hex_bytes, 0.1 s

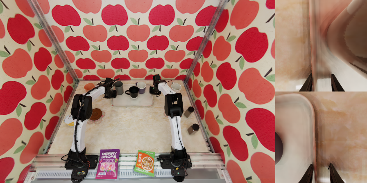R 152 851 687, -12 92 37, 99 13 -1, 31. L -216 851 640, 15 93 34, 99 -15 -1, 31. Camera 868, 0 77 64, 100 -1 0

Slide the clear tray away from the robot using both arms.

80580B7F9800800800A6C800800800800800800A82
